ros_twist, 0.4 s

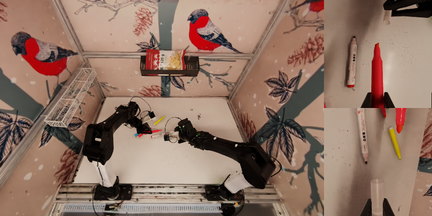R 330 -49 109, 60 36 -71, 72 15 68, 14. L 320 117 124, -11 -69 -71, -88 -26 39, 14. Camera -100 46 874, 64 0 -77, 0 -100 1

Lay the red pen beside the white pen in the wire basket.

right_twist: {linear: {x: -0.001, y: 0.019, z: 0.004}, angular: {x: 0.01, y: -0.03, z: 0.01}}
right_gripper: {position: 0.000}
left_twist: {linear: {x: 0.004, y: -0.006, z: 0.003}, angular: {x: 0.00, y: 0.02, z: 0.00}}
left_gripper: {position: 0.000}
